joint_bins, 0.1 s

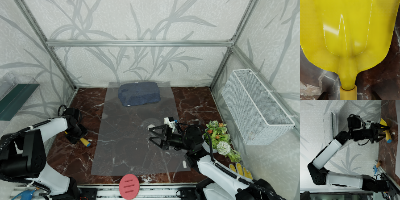R joints 23 64 18 45 -52 90, 219 -66 217, 25 97 -1, -2 -1 -100, 94. L joints 10 97 54 -39 -8 -44, 295 371 17, 10 13 -99, 80 -60 0, 47. Camera -51 -59 800, 64 0 -77, 0 -100 0

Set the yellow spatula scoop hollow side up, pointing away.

128 128 128 128 128 128 255 128 128 129 127 128 128 8
